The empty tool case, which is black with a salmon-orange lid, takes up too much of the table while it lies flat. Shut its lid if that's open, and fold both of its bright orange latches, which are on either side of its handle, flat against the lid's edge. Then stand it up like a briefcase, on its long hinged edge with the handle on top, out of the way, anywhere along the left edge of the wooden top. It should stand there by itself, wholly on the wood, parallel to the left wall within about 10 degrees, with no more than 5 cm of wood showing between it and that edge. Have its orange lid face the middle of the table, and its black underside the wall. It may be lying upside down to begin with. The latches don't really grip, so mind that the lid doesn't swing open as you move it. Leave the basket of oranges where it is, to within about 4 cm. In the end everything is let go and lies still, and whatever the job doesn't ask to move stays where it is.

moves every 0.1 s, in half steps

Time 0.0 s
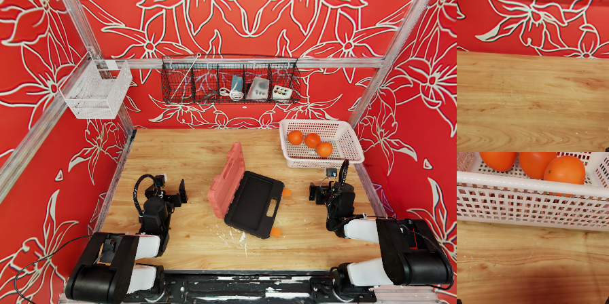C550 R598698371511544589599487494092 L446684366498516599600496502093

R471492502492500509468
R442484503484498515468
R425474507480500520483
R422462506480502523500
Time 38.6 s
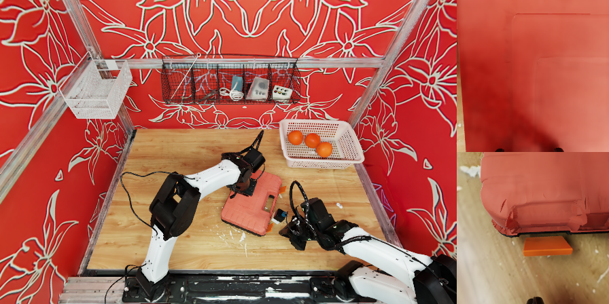C550 R549709325444579525543502590000 L516703366509596525592501461028

R498494507 L502522486493500500500
R500498503 L502522486493500500500
L502522486493500500500
L502522486493500500500
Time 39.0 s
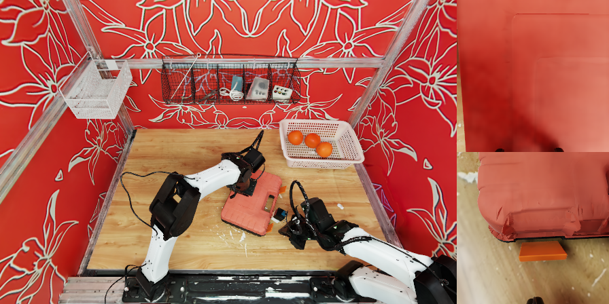C550 R549709325443578526543501590000 L516703366509596525592501461028

L502522486493500500500
L502522486493500500500
R495504506500494500500 L502536486493500500500
R491508514500490500500 L502548486493500500500
R482508519500492500500 L502548486493500500500
R471498522502492503500 L502548486493500500500
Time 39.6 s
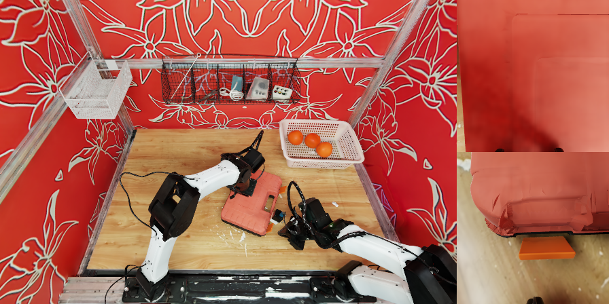C550 R549712325445581522542503591000 L516703366510596526592501461028

R462482529506494505500 L502546486491500502500
R457476530508496507500 L502546486491500502500
R459476528506498505500 L502548486491500502500
R465480526 L502546486491500502500
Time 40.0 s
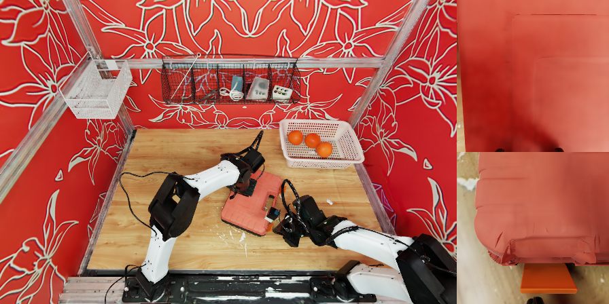C550 R544711327444580522539502592000 L516703366510596526592501461028

R468484527 L502546486491500502500
R464480529504502505500 L502546486491500502500
R466480531505502506500 L502548486491500502500
R466478531508500507500 L502546486492500503500
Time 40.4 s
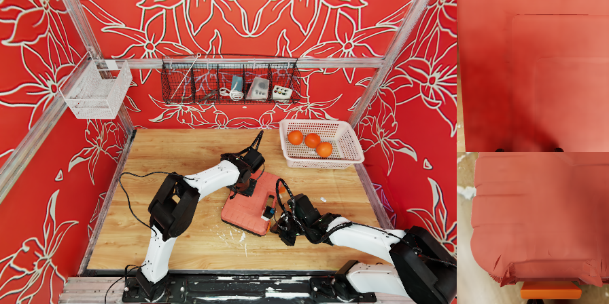C550 R541712328445581521540504592000 L516703366510596526592501461028

R472478529508500507500 L502546486491500502500
R475476526508500507500 L502548486491500502500
R504474525509500508500 L502548486491500502500
R531472522509500508500 L502546486490500503500
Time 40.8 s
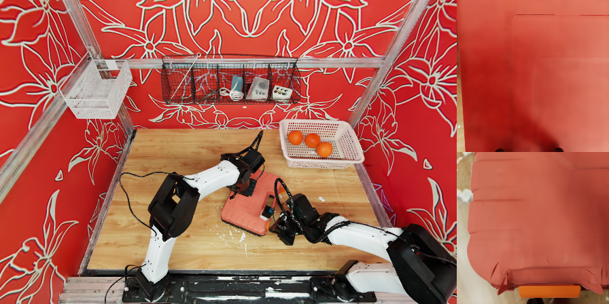C550 R541712329445581522541503591000 L516703366510596526592501461028

R547472542509498508500 L502548486490500503500
R556482548504494505500 L502546486490500503500
R551498552497490500500 L502546486490500503500
R540496560498486501500 L502548486490500503500
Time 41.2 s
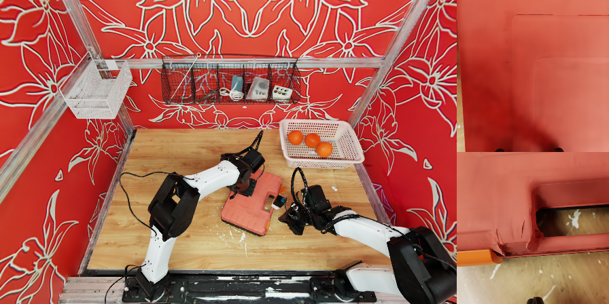C550 R551709339445579527545501589000 L516703366510596526592501461028

R522492546500484503500 L502548486490500503500
R520492547500486503500 L502546486490500503500
R524494552498486504500 L502546486490500503500
R527494552496490505500 L502546486490500503500
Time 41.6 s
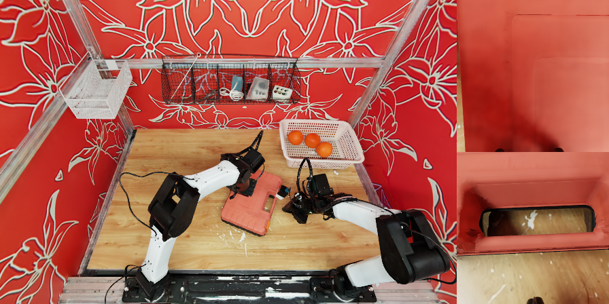C550 R557709349445579527544500590000 L516703366510596526592501461028

R529496558498490504500 L502548486490500503500
R522498553496490505500 L502546486490500503500
R521500552496490505500 L502548486490500503500
R514500535496492505500 L502548486490500503500
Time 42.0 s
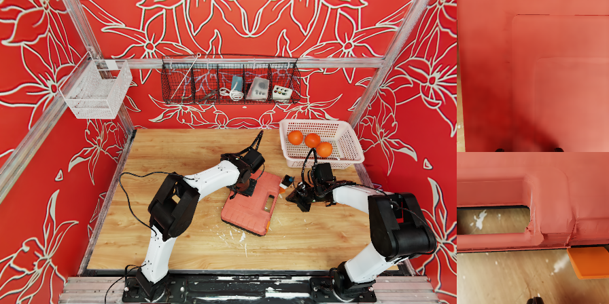C550 R561709360445579527543499590000 L516703366510596526592501461028

R511500524495492504500 L502546486491500504500
R507498522494492505500 L502546486490500503500
R508500524494494505500 L502546486490500503500
R508502521495494506500 L502546486490500503500
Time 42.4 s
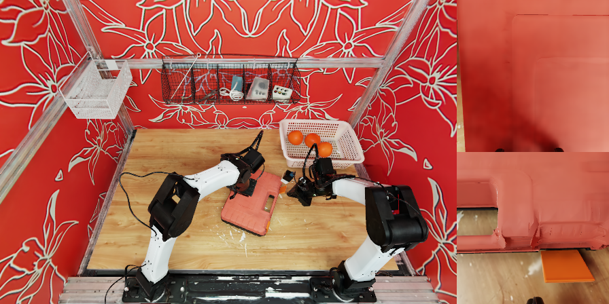C550 R563709365445579527541499591000 L516703366510596526592501461028

R507502512495496506500 L502546486490500503500
R506502511494496505500 L502548486491500504500
R504500512494496505500 L502546486490500503500
R505500514495496506500 L502546486490500503500
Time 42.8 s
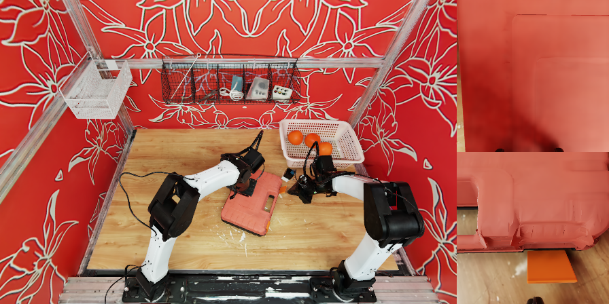C550 R564709367444579526541499591000 L516703366510596526592501461028

R504502512495496506500 L502548486490500503500
R504502505492496506500 L502548486490500503500
R500500500492496506500 L502548486490500503500
R499500498495496506500 L502546486490500503500
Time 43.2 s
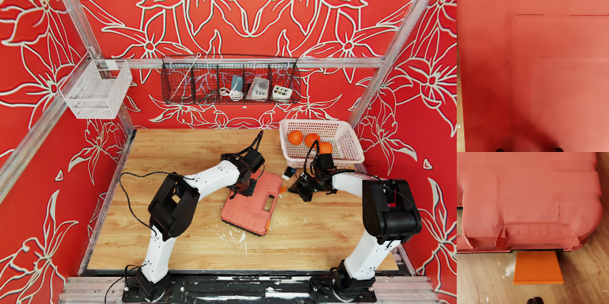C550 R565709370444579526541499591000 L516703366510596526592501461028

R499500496495496506500 L502546486490500503500
R499502496495498506500 L502546486491500504500
R499502496495498506500 L502548486490500503500
R499502496494498505500 L502548486490500503500
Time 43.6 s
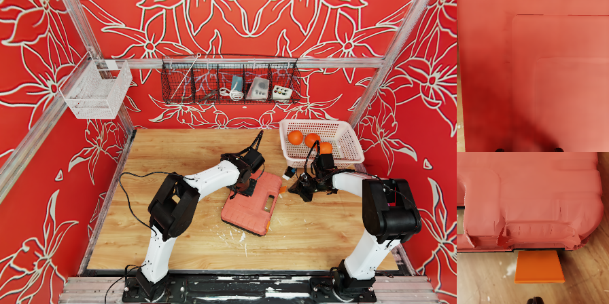C550 R565710369443578525540501591000 L516703366510596526592501461028

L502546486490500503500
L502546486490500503500
L502548486490500503500
L502546486491500504500
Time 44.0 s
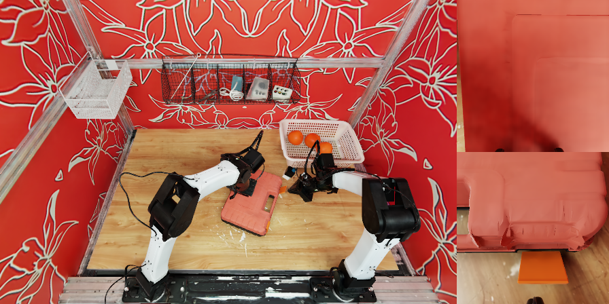C550 R565710369442578523540503592000 L516703366510596526592501461028

L502548486490500503500
L502546486490500503500
L502548486490500503500
R496504508 L502550486491500504500
R490508513 L502552486491500504500
R482506516 L502552486490500503500
R475502516 L502552486490500503500
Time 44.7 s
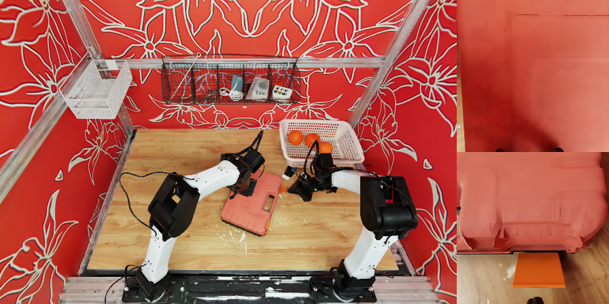C550 R564711370442578522540504592000 L516703366510596526592501461028

R469494518 L502552486490500503500
R464490519 L502552486490500503500
R459494518 L501552484490500503500
R458498517 L501552484490500503500
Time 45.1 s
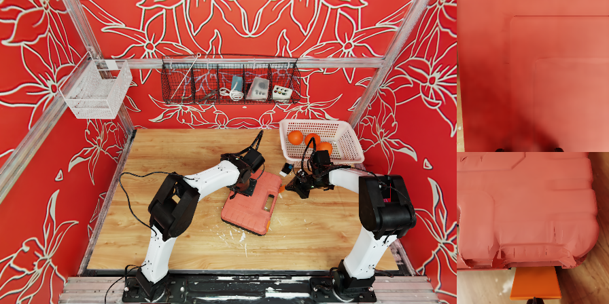C550 R562709372442578523541503591000 L516703367510596527592501461028

R458502514 L501552482490500503500
R458508511 L501554482490502503500
R465512506 L500554480488502504500
R474518502 L502554479488502504500
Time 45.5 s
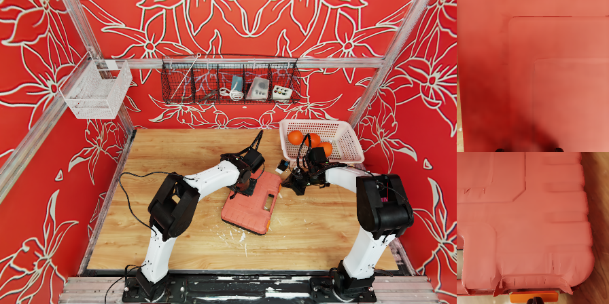C550 R558706375441577524540501592000 L516703367511596528592501461028

R511514484 L502552479488500504500
R541506472 L502552479488500504500
R544506469 L502554479488502504500
R562498469 L504524482488502504500
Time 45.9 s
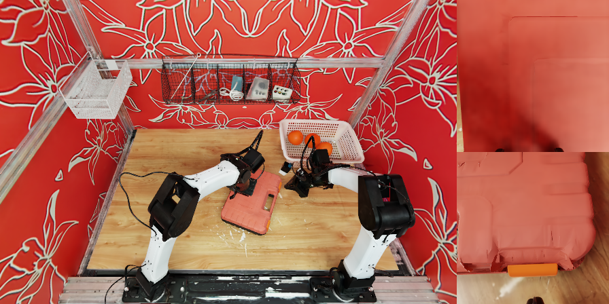C550 R563709373442578523541504591000 L516703367511596528592501461028

R565486473 L505494484488502504500
R569480475503494500500 L506468485488502504500
R576482478503494500500 L530458473490502503500
R577482482504492499500 L550448460493502500500
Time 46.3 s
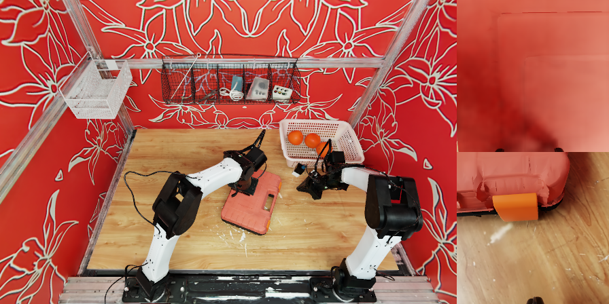C550 R576708370443578523543504590000 L519702365509597522592501460028

R576482488506492501500 L565440456
R576486491504492499500 L570450450
R575496486501492502500 L567464449
R567504482498492501500 L560476453503492500500
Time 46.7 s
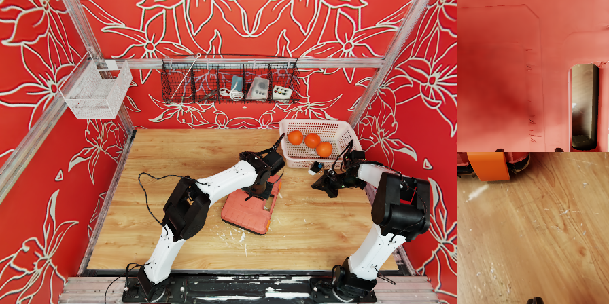C550 R591706372443578527543500590000 L531699357510597520590499457028

R544504479497492502500 L540478467503492500500
R516502481497490502500 L532474476507490500500
R495500484497492502500 L528468484509490498500
R489500488497494502500 L529468488509492498500
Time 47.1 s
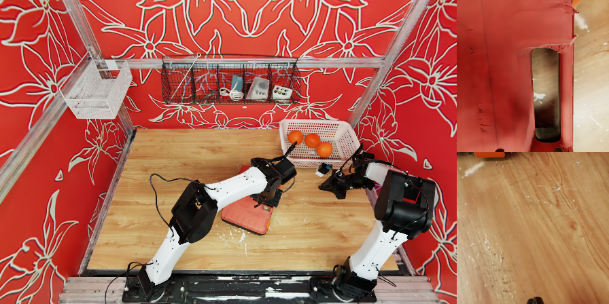C550 R596706370443578526541500591000 L538700352510598520591500457028

R490500490497496502500 L526470491509492498500
R488500491 L524472489507494500500
R490500493 L518472491507494500500
R491500494 L516470495509494498500
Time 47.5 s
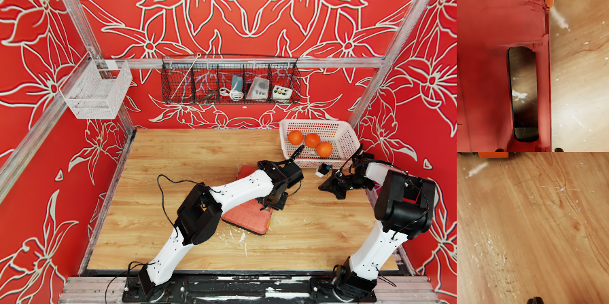C550 R596706370442578526541500591000 L541700349510598520591500458028

R494500495 L512468496509494498500
R495502496 L512468496509494498500
R496502498 L515468496508496497500
L512470499506496498500
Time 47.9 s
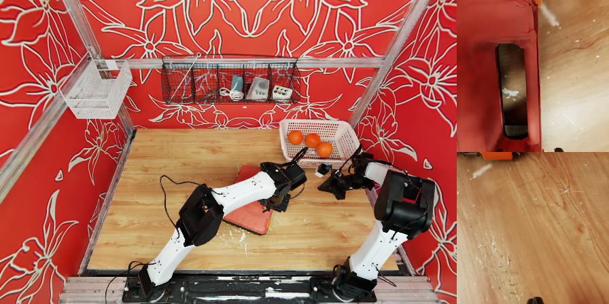C550 R595706369442578524540501592000 L543700347510597520591500458028

L507470502506496498500
L504470505507496500500
L501470504507496500500
L501470504506496498500
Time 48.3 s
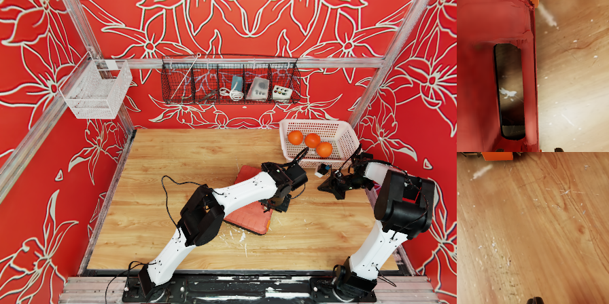C550 R595706369442577524540501592000 L544700347509597520591500458028

L501470504508496497500
L502472503506496498500
L501476502506498498500
L501478502
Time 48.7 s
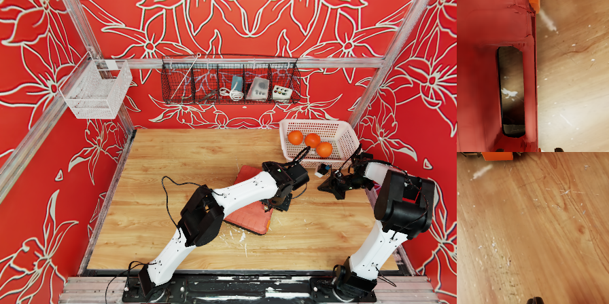C550 R595706369442577524540501592000 L544698348509597522591501460028

L498486501
L498488501
L498488501
L500488500
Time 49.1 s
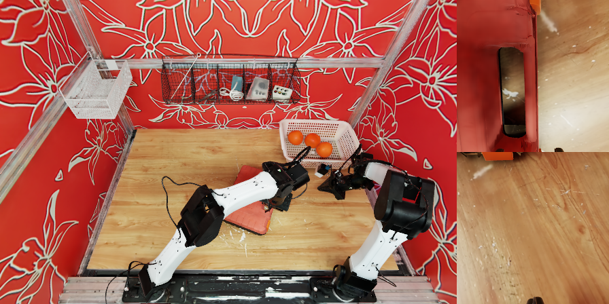C550 R595706369442578524540501592000 L544697348509597523592501460028

L498490501
L498492501
hold
L499504498
